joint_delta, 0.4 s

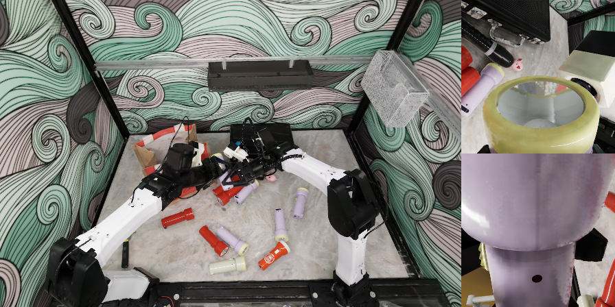R joints 30 112 89 -37 -77 12, 280 53 228, -39 90 -20, 39 -4 -92, 37. L joints -28 74 59 -17 22 -55, 319 66 241, 53 -69 -49, -3 -59 80, 64. Camera -161 25 879, 66 2 -75, -1 -100 -3

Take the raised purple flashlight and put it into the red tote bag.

R500500500500500500480 L500500500501500499461
